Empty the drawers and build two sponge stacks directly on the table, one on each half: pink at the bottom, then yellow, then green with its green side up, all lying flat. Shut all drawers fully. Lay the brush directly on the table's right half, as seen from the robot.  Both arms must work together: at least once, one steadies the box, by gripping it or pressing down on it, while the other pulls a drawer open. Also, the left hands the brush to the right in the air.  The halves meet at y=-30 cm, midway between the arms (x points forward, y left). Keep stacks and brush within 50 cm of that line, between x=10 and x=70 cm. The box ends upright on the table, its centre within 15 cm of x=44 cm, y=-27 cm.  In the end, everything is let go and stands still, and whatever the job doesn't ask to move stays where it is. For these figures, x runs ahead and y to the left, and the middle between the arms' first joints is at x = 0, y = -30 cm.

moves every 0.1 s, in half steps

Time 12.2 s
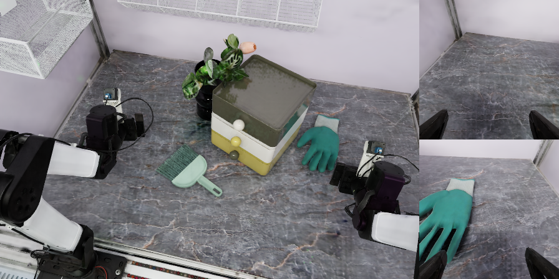C554 R598677357524548584597496475088 L436670396498539592600501501088

L531526472468524513460
L561552443436546527460
L583524424429562531475
L591492413434570527495
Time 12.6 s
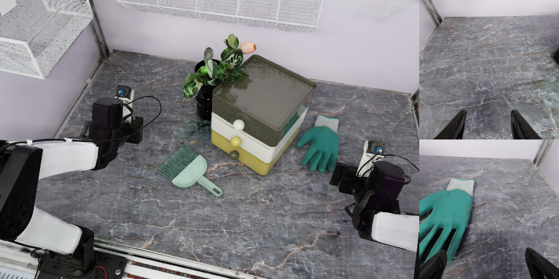C554 R598677357524548584597496475088 L445670392510557581598509482046

L578476386437570523500
L567470364439568522500
L556460340444572523500
L547450327448576522500
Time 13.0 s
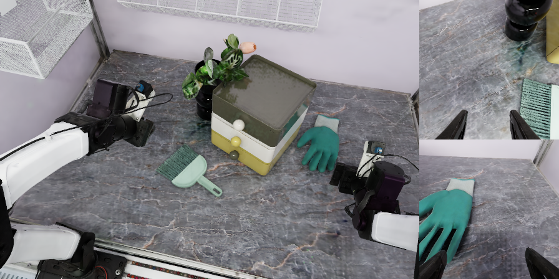C554 R598677357524548584597496475088 L456660377527575560585510449045

L546442342466590530500
L552440361482602537500
L566464403498612546500
L574486438512614551500
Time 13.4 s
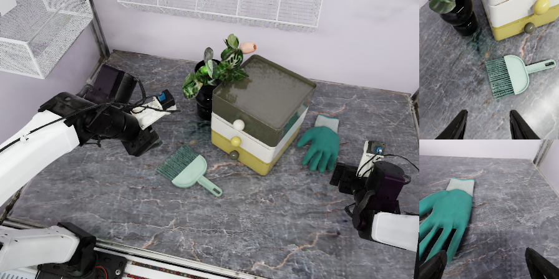C554 R598677357524548584597496475088 L467649361538583540549519415045

L582524473521614555500
L585548493526612558500
L588560507534612558500
L596558515539612553500
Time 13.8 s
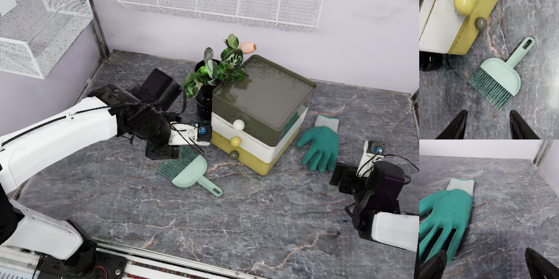C554 R598677357524548584597496475088 L483658357532591526487532406045

L602568516540602542500
L604578515538590532500
L564586502522562526500
L525588494511538520500
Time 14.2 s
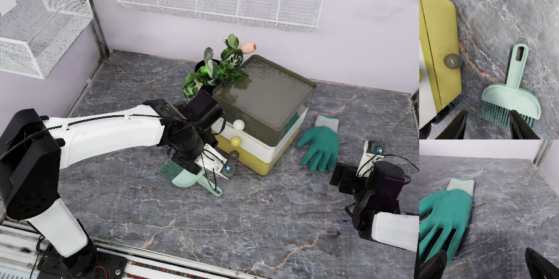C554 R598677357524548584597496475088 L497672356527593524443535426045

L501556496505518513500
L495530497502508508500
L500510502
L500506502
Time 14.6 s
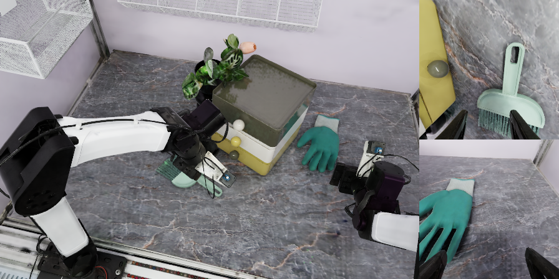C554 R598677357524548584597496475088 L496677356525594524439534429045

L498506500
L498508498
L498508498
L498506498
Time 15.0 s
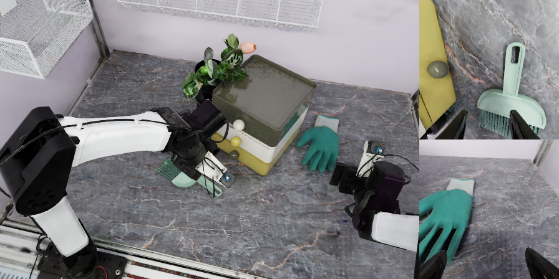C554 R598677357524548584597496475088 L496677356524594524438534429045

L498504498
hold
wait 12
L500524490495498505500
L502544481489496513500
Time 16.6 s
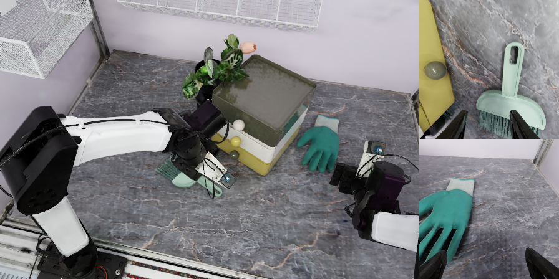C554 R598677357524548584597496475088 L496678356524594524438534429045

L501558477485496516500
L501558479485496516500
L499542488490496510500
L499532494492496510500
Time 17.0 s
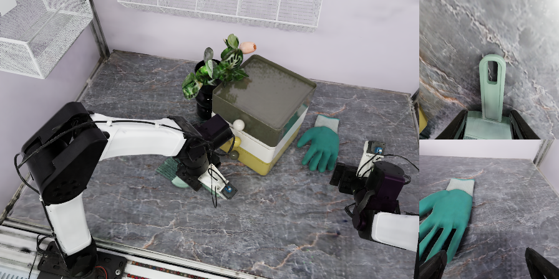C554 R598677357524548584597496475088 L495690352514598515435521427045

L499524496495496507500
L502518498495496505500
L502512498
L502512500
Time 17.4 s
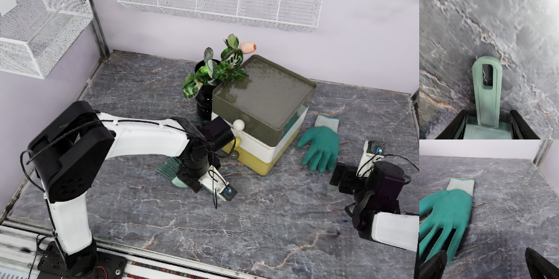C554 R598677357524548584597496475088 L495691352511598514434518427045

L502512498
L503512497
L502512498
L502512500
L502512498
L502512498
R475490498492476510491 L504512499498496502460
R449480493483450522491 L504512499498496502460
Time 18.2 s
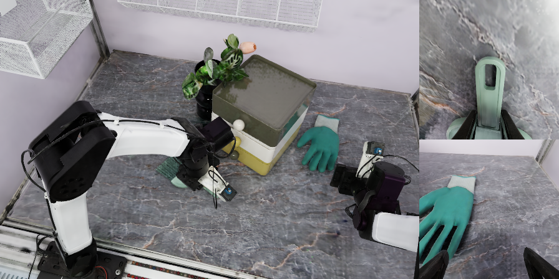C554 R597678356520552583598498478082 L495692352511598514434517427023

R441430495492436527494 L504510501498496500477
R438384500506432527500 L504510499498496500478
R433368487516432523500 L512476506504498491478
R428370471518434523500 L519444510511498483478
